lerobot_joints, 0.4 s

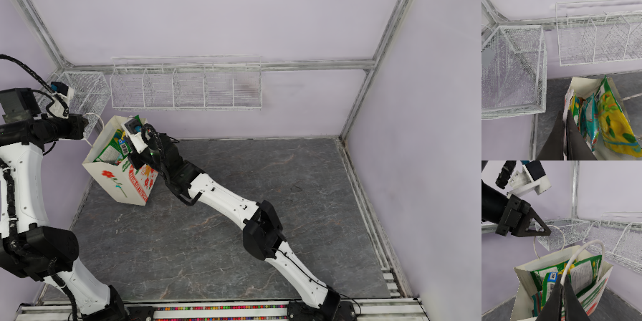R joints 54 142 141 3 1 -1, 424 272 346, 60 80 4, 80 -60 1, 4. L joints 19 102 122 -56 21 16, 466 406 381, 83 -9 -55, -11 -99 -2, 5. Camera -112 -59 881, 64 -1 -77, -2 -100 0
{"right_j1.pos": 54.1, "right_j2.pos": 142.0, "right_j3.pos": 141.0, "right_j4.pos": 3.4, "right_j5.pos": 0.9, "right_j6.pos": -1.1, "right_grip.pos": 4, "left_j1.pos": 19.4, "left_j2.pos": 102.1, "left_j3.pos": 121.9, "left_j4.pos": -55.8, "left_j5.pos": 21.3, "left_j6.pos": 15.9, "left_grip.pos": 5}

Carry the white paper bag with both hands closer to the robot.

{"right_j1.pos": 52.6, "right_j2.pos": 122.3, "right_j3.pos": 112.0, "right_j4.pos": 9.1, "right_j5.pos": -0.6, "right_j6.pos": -0.3, "right_grip.pos": 0, "left_j1.pos": 11.3, "left_j2.pos": 96.7, "left_j3.pos": 116.9, "left_j4.pos": -57.4, "left_j5.pos": 15.8, "left_j6.pos": 10.7, "left_grip.pos": 0}
